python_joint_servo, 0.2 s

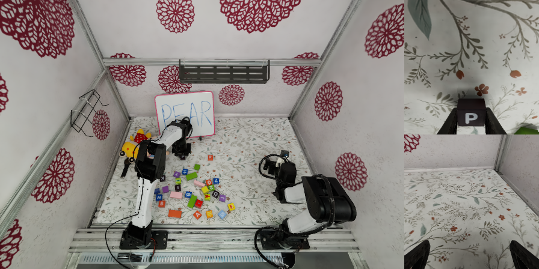R joints -3 91 13 57 10 2, 360 -350 80, 92 -21 -32, -21 -98 4, 93. L joints -19 133 107 -65 1 -19, 419 164 22, -1 0 -100, -1 -100 0, 29. Camera -125 51 884, 64 0 -77, 0 -100 0
right.servo_j([-0.059, 1.595, 0.232, 0.987, 0.174, 0.030])
right.gripper.move(0.093)
left.servo_j([-0.329, 2.315, 1.861, -1.134, 0.011, -0.327])
left.gripper.move(0.029)

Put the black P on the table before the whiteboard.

left.servo_j([-0.330, 2.304, 1.839, -1.119, 0.011, -0.329])
left.gripper.move(0.023)
